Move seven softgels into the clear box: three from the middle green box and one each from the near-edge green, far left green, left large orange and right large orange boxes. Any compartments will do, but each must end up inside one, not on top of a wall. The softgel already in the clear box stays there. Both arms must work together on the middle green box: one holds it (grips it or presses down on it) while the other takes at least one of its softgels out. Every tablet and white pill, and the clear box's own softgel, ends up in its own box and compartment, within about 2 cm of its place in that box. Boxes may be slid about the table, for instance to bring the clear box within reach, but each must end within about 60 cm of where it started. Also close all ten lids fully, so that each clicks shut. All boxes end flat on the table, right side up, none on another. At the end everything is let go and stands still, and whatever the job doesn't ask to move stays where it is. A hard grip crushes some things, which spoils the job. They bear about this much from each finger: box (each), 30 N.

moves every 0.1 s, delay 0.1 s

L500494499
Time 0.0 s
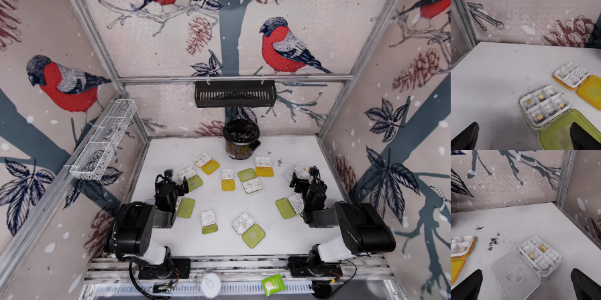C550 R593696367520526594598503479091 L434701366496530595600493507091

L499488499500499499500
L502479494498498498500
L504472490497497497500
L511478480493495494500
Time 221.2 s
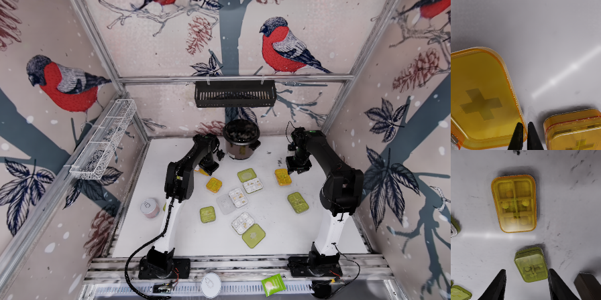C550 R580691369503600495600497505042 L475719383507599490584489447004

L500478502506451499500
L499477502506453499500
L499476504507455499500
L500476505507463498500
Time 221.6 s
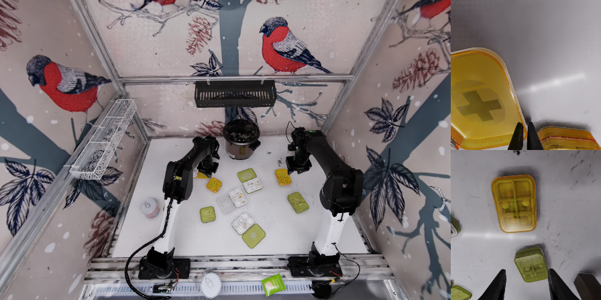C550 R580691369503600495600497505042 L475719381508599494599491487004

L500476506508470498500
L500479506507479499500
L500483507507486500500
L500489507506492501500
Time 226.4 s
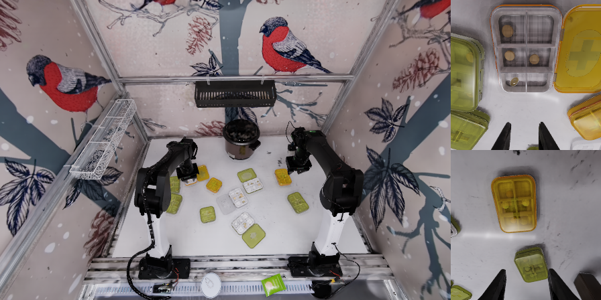C550 R580691369503600495600497505042 L452707367504600501592496538026

L503493499
L503492499
L502493499
L502495498
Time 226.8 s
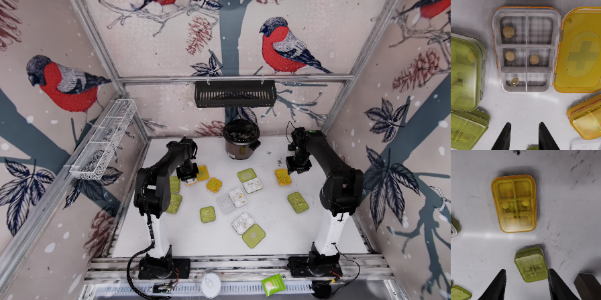C550 R580691369503600495600497505042 L452706367504600503592495539026

L502497498
L501500498
L500501498
L500501498
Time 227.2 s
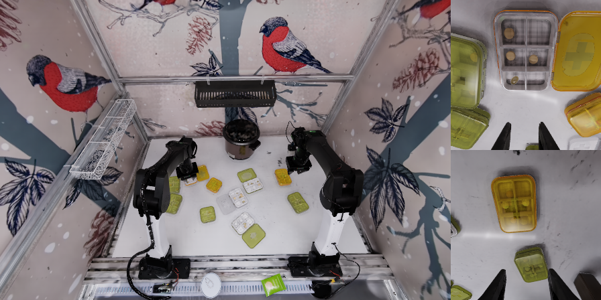C550 R580691369503600495600497505042 L452705367504600504592495539026

L500501498
hold
hold
hold
hold
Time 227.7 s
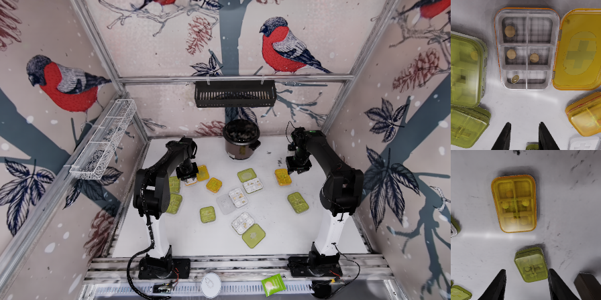C550 R580691369503600495600497505042 L452705367504600503592495539026

hold
L498502502500500499486
L496504504501501499486
L491508509504501499492
L485513515506500498500
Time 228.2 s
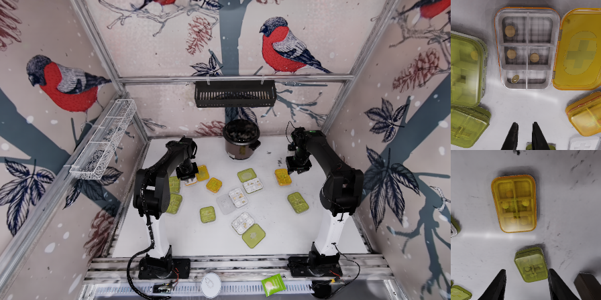C550 R580691369503600495600497505042 L452706367504600503592495539013

L484514516507500498500
L487511517507500498500
L495511514505501499500
L499513511502501499500
